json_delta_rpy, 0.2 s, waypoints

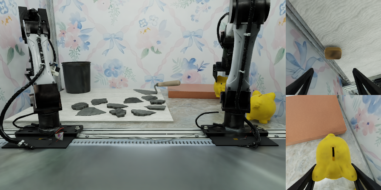R 339 -415 130, 52 -19 -83, -33 -95 1, 80. L 362 517 97, 1 0 -100, -53 -85 -1, 92. Camera -598 2 275, 97 -1 -23, -1 -100 0

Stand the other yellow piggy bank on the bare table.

{"right": {"position": {"x": -43.2, "y": -32.3, "z": -4.0}, "rotation": {"roll": -0.6, "pitch": -3.6, "yaw": -2.2}, "grip": 0.65}, "left": {"position": {"x": -0.1, "y": -0.1, "z": 0.0}}}
